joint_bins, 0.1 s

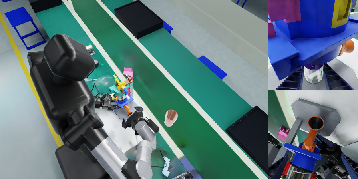R joints -25 -75 52 -115 -112 30 -9, 270 -110 154, 14 71 -68, -93 -14 -34, 102. L joints 12 22 -47 -85 34 -29 118, 282 20 67, 84 -52 -15, -53 -85 0, 37. Camera 26 -536 1228, 29 45 -84, 83 -55 0

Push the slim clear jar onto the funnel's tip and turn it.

128 128 128 128 128 128 128 253 128 129 128 128 128 128 127 53
